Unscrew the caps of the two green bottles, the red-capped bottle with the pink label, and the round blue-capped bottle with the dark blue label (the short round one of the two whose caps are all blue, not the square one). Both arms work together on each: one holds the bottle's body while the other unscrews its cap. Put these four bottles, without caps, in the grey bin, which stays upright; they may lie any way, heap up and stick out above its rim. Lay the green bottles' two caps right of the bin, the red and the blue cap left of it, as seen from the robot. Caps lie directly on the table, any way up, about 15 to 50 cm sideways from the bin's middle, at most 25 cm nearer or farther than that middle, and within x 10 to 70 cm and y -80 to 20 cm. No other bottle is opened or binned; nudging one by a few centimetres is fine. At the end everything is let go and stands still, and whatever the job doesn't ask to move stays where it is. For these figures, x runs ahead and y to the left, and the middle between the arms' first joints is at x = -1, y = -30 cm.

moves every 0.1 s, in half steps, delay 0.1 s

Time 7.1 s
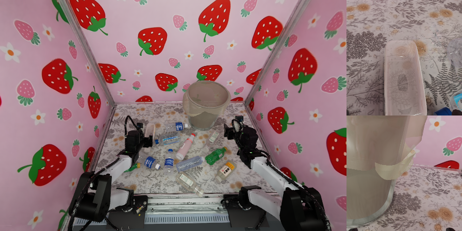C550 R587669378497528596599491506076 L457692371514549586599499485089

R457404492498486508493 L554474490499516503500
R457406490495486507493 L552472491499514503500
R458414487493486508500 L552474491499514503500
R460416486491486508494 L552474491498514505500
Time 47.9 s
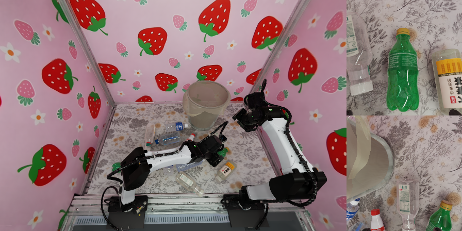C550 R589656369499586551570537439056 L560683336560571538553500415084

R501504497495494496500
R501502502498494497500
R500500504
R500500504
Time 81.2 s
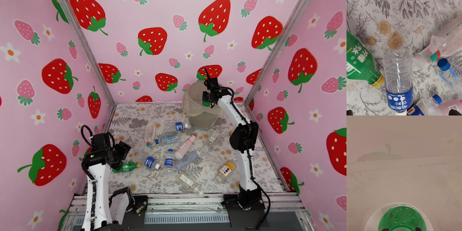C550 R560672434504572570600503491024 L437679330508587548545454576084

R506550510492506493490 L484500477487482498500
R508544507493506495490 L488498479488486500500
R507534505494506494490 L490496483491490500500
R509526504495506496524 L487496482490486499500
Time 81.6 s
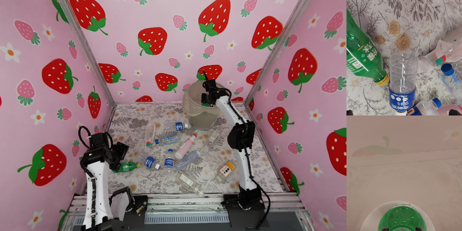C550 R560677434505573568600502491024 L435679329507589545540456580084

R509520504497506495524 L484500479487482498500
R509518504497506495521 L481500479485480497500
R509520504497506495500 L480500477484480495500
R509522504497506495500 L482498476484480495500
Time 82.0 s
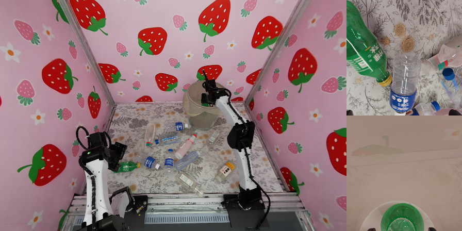C550 R560677435505573568600502491047 L433679329506591542533459585084

R507522501495506496500 L487498477487484498500
R506516499 L495498480490490499500
R503506498 L498496480494494501500
L497496483494496501500
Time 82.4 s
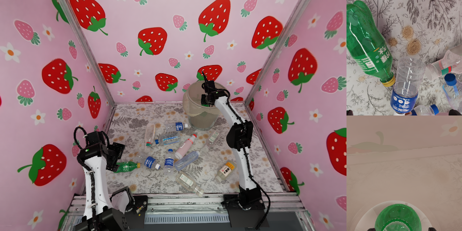C550 R561680435508575566599499489047 L431680328506592538527462589084

R500496500 L498496485495496503500
R498496501 L498496485495496503500
R498496501 L499498487
R498496501 L500498491
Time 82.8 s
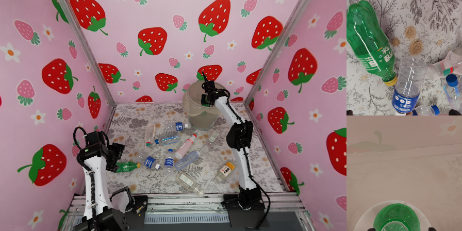C550 R562680435509575566599499488047 L431680327505593536526464590084

L501498493
hold
hold
hold
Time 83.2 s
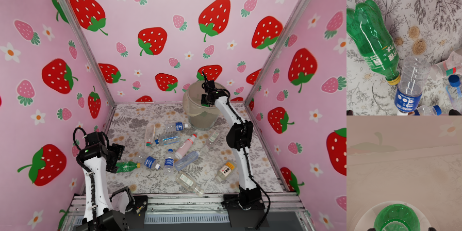C550 R562680435509574566599499488047 L431679325504594535526465590084

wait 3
R499488498503498501500 L497512502495496498500
R500474496505498502500 L492526502487490498500
R501448490509498504500 L482550501477480499500
R502422487515498506500 L473570501468470500500
R503392485520498507500 L466588501464466505500
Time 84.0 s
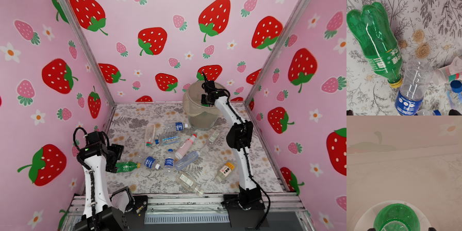C550 R562680434509575566599499488047 L429683325502596527518473594084

R504368482526498509500 L462594501463464507500
R505358476528498509500 L465590504471466510500
R506362474527498508500 L467586507477470513500
R504396479522498506500 L478564506485478511500
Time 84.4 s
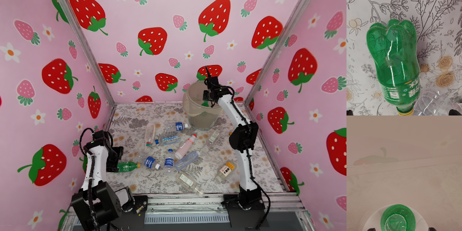C550 R562663432507568573599503488047 L424697326498600510503491600084

R501402474518498508500 L482566505491484508500
R500406468517496509500 L487570505494486506500
R500416468514496508500 L491566500493490504500
R495410450510492513500 L496574498494494501500
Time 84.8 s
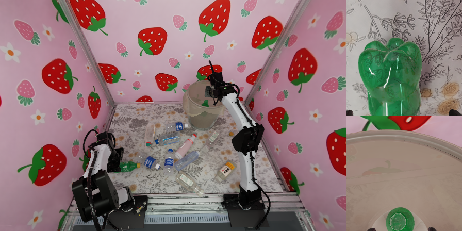C550 R563654431505564577599506488047 L422705327495600506497494600084

R487412436504488516500 L497578499
R482424427497486520500 L504578486493498499500
R478434425493484520500 L508570477490498499500
R477442423491484521500 L505544484493498499500
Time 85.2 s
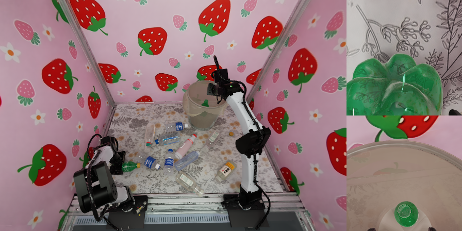C550 R562645424499563578599512492047 L422716326495600503495497600084

R476448424491484521500 L503526489
R475448420491484521500 L502516492496500500467
R474450418491484521500 L504514486496500500467
R476458417491484521500 L504508486493500499482
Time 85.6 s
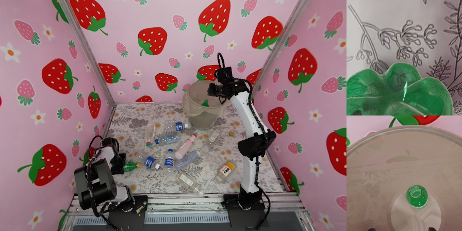C550 R559641415489567573598520497047 L422718326495600503494497600063

R476466417491486521500 L506502485493500499494
R478474416489486522500 L506502485493500499494
R474476418491486521500 L506502485493500499494
R475478420491486521500 L510480476489500497504
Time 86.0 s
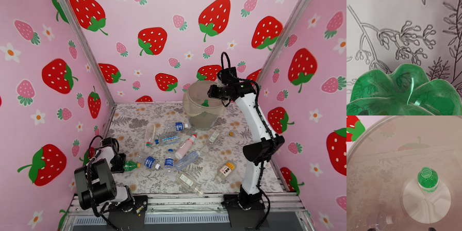C550 R556638405479570569596528501047 L422718326495600503494497600057

R475478420493486520500 L514456467484500495500
R477480428495486519500 L514428467484500495500
R481482435496488518500 L511410471486502496500
R481482442498490517500 L514406467485500494500
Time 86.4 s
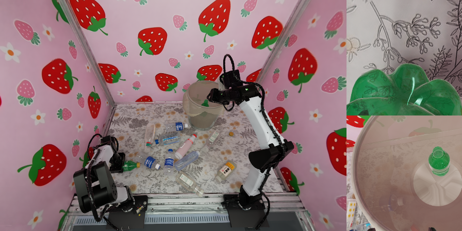C550 R553637395471571564594535503047 L422712325496600499494500600057

R485480458501492513500 L516436463485500494500
R485478460501492513500 L516438475490502494500
R485480458502490515505 L512434489496502498500
R485484449500490516500 L508416509504502500500
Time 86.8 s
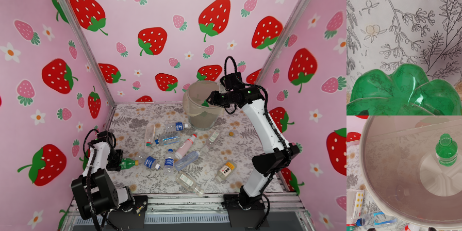C550 R551638390466572560592540504048 L423700323496600497494503600057

R485480458502492512500 L507432508
R483476457503490514500 L529444507503506494500
R481480451503490517500 L552452507503510489500
R484486452502490515500 L556456510504510486500
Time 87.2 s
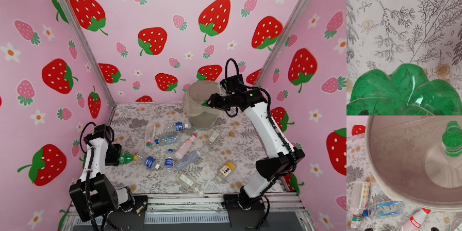C550 R550638384462572557590543506052 L424690327495600502497498600057

R482484444503488517500 L567464517506510483500
R478482441502488520500 L575476519505512481500
R479488438502488520500 L590482525505514476500
R479488443502488520500 L593486530504514475500
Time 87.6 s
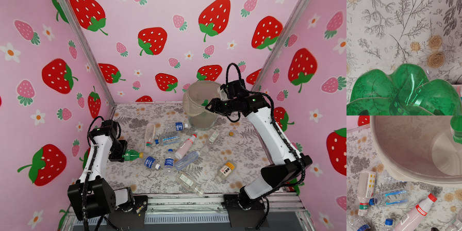C550 R548639376456572553587548507052 L434685331500600506506494600057

R480488449504488519500 L592488533503512473500
R481490454504488519500 L592490537500510472500
R481492454503488517500 L592490540500508472500
R481492454503488517500 L592488545502508471500
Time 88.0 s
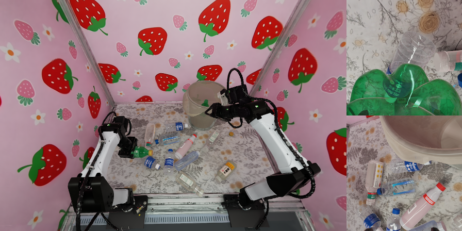C550 R546641369450571550584554509052 L448683335511599505515493599057

R479496447502486520500 L594488544500508472500
R479500438502486520500 L595486545499508470500
R479502434501484522500 L596486544499508470500
R476502433501484522500 L597486542498508471500
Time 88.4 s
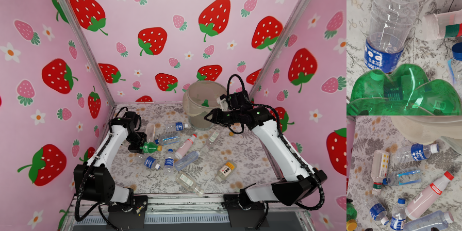C550 R545643362444569546580559510052 L461682341522597503520492598057

R476504438501484522500 L598488539498508471500
R474508439501484522500 L598488539499508473500
R472512442499484523500 L597488537500508472500
R471512445499486523500 L600486538500508472500
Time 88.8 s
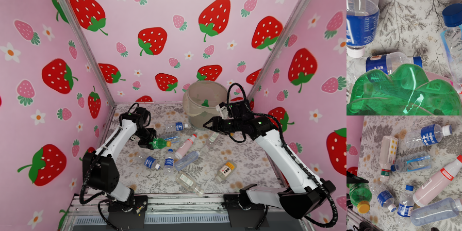C550 R542647352436566540575565513052 L475681347532595501525491596057

R467510459497490523500 L601486537499508470500
R464510470496494521500 L601486537498508471500
R466508480496498521500 L595488534499508473500
R474502487498500517500 L572490526499506478500
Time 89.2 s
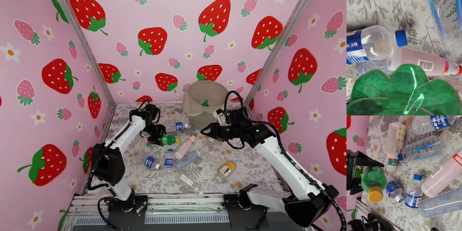C550 R538652346431563535570570511052 L490680352541591498530488595057

R478496494499502514500 L562490520500504479500
R480492497499502514500 L556488519499504482500
R480496497500502512500 L556490519499504482500
R485502497499502510500 L553492516497504483500
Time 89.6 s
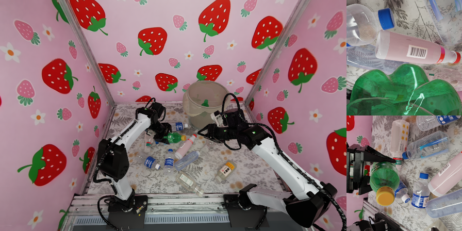C550 R534653346428561534567574507052 L499679355546589497532487594057

R486504499498502508500 L544494512498504485500
R489506501499502507500 L538492511497504486500
R489506501499502507500 L535492510498504488500
R491508500 L534492511498504488500
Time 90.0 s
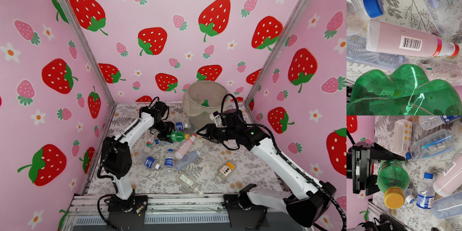C550 R533653346427560534565576505052 L502679356549587496532486594057

R491508500500502504500 L534494508498504488500
R492508502 L532496507498504488500
R494508501 L528496505498502488500
R496506500 L521496504499502489500
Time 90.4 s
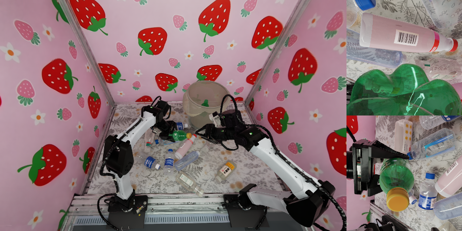C550 R532654346427559534564577503052 L505679357550586496533486593057

R497506499 L518494504499502489500
R496504498 L517496502499502489500
R496504498 L517496502498502492500
R498502497 L513498502498502492500
